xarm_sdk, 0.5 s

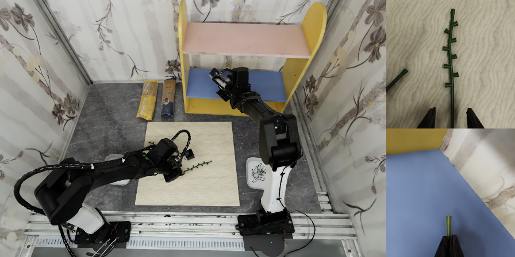R 579 -187 168, 81 33 -48, 56 -69 47, 4. L 222 8 40, 18 -50 -85, -95 -32 -1, 34. Camera -123 -50 894, 54 0 -84, -4 -100 -3
right.set_servo_cartesian([578.7, -187.4, 168.3, 136.0, -47.9, 74.6])
right.set_gripper_position(32)
left.set_servo_cartesian([222.2, 8.5, 40.2, -179.0, -32.1, -71.7])
left.set_gripper_position(304)

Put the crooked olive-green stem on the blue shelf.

right.set_servo_cartesian([579.8, -186.7, 170.9, 135.8, -48.3, 75.1])
right.set_gripper_position(0)
left.set_servo_cartesian([225.2, 3.7, 40.2, -178.7, -32.9, -71.8])
left.set_gripper_position(305)
